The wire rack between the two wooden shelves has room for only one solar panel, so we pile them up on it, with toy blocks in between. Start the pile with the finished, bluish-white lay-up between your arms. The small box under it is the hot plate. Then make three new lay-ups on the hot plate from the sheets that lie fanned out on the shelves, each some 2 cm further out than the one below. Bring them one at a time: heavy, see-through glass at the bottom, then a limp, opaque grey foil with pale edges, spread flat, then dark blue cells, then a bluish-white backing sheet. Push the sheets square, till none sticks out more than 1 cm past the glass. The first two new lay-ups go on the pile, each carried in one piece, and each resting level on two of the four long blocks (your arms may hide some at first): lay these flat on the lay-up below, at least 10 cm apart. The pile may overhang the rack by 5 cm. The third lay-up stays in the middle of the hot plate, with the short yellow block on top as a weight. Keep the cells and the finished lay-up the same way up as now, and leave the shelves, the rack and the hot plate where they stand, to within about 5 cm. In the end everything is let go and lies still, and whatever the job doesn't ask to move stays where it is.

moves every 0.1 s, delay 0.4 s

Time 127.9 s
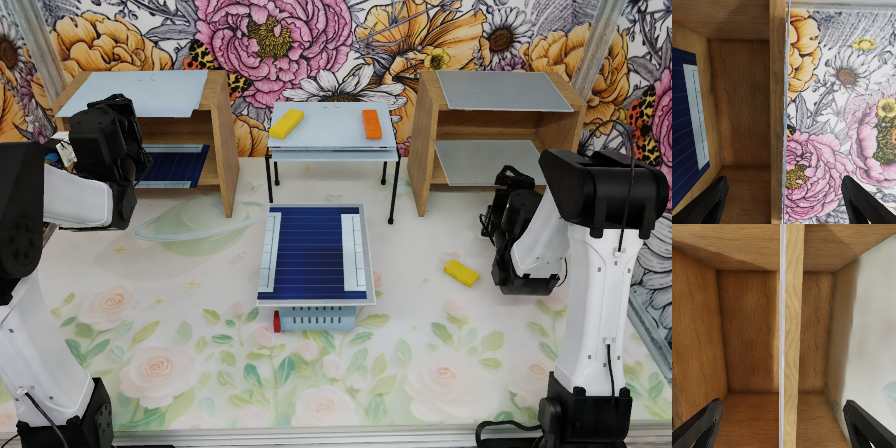C541 R585639437517502599500600498086 L407604433475500597497400499086

R502504505498498499491 L494498503497499501491
R501503505 L494498503497499501500
R501501505 L494499503497499501500
R501500505 L494500503497499501500
R501501504 L494500502497499501500
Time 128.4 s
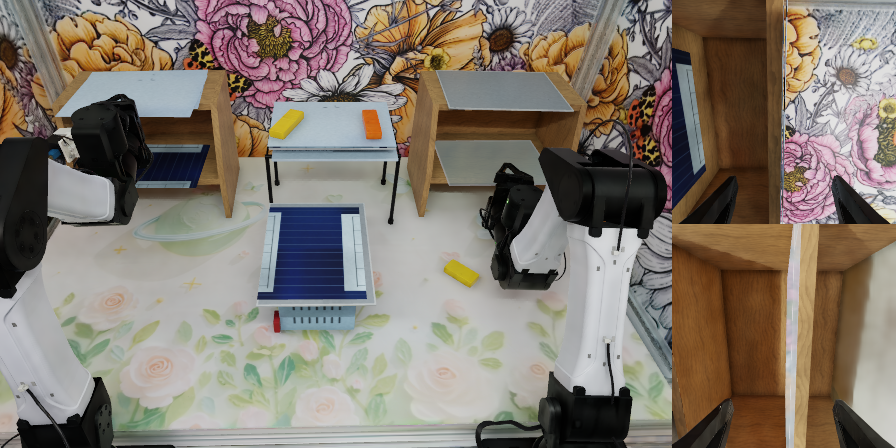C541 R586637440517500599500600500071 L407603436475499597497400498072

R500501502 L495502502496500501500
R499502501 L498504501496500501500
L500504500497500501500
L501502500
hold
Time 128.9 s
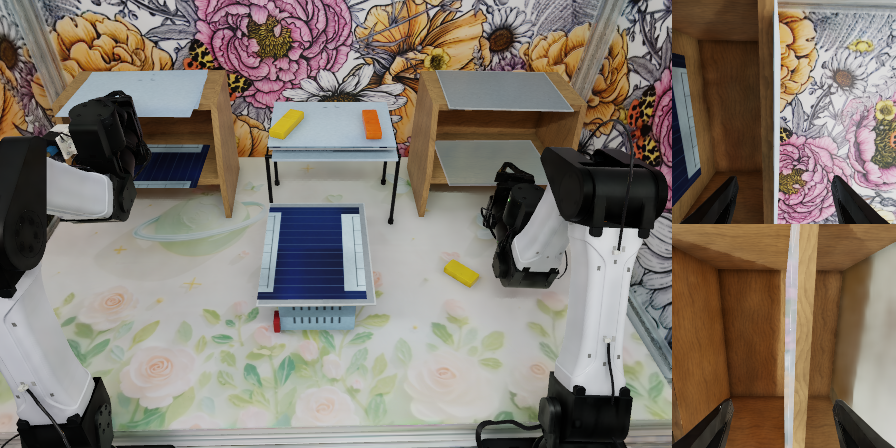C541 R586638441516500599500600500071 L406602436474499597497400498071

L501498500
L501497500
L501497500
L501497500
L501497500
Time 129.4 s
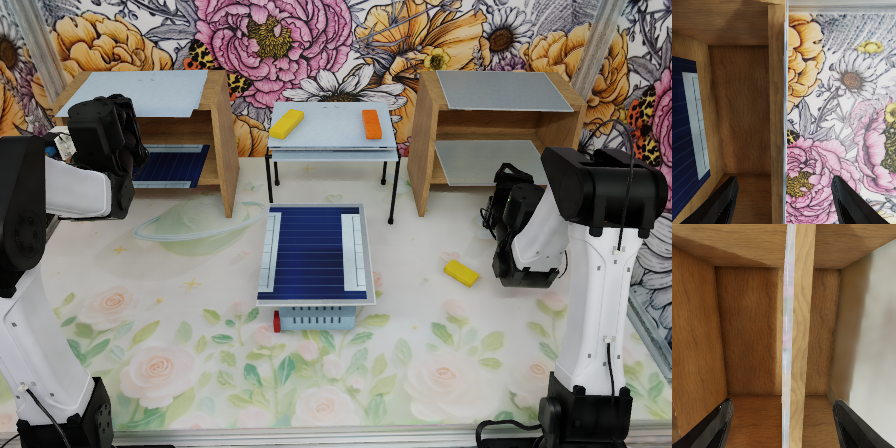C541 R586638441515501599500600499071 L405604436474502596498400502071

L501497500
L501497500
L501497500501500500460
L500498499500500500460
L500498499500500500460
L499498499500500500469
L500498499500500500478
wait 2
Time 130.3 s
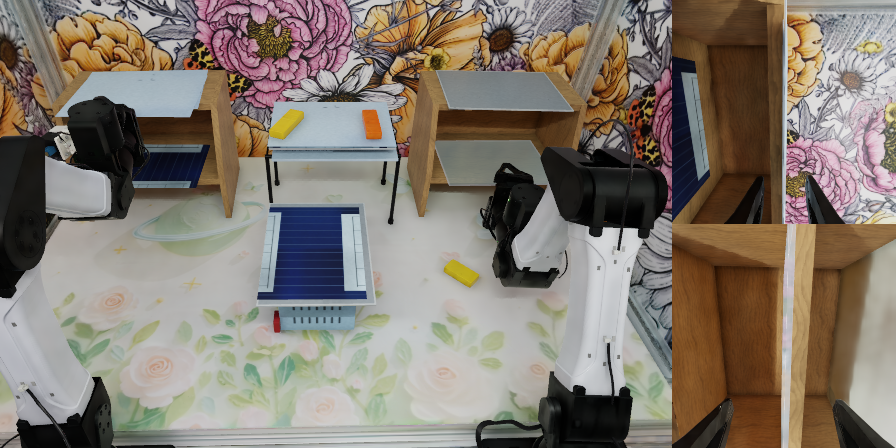C541 R586638441515501599501600498071 L405604436474502596498400502028

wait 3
L500489490500502499500
L500477482500504499500
L505470472501512499500
L509471465501519499500
L521489465499524499500
